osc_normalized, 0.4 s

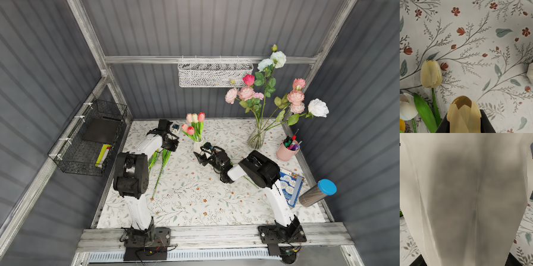R 429 66 77, 72 69 -10, 69 -72 0, 61. L 449 217 90, 41 -20 -89, -41 -91 1, 24. Camera -110 74 887, 64 -1 -77, -2 -100 0

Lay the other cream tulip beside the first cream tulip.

[0.000, 0.000, 0.000, 0.000, 0.000, 0.000, -0.22, 0.014, -0.002, -0.305, 0.004, 0.006, -0.003, 0.60]
